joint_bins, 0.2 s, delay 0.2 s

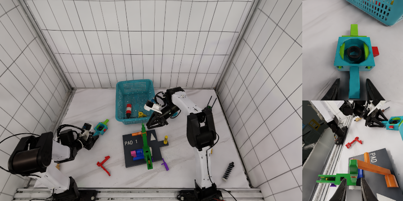R joints 18 124 106 -93 -62 -80, 301 -52 183, -43 79 -43, 84 19 -50, 22. L joints 14 97 18 38 34 26, 330 285 17, 73 -41 -54, -48 -88 1, 39. Camera -123 -60 886, 65 0 -76, 0 -100 0

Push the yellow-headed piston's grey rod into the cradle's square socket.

128 128 128 128 128 128 59 129 128 129 126 130 130 7
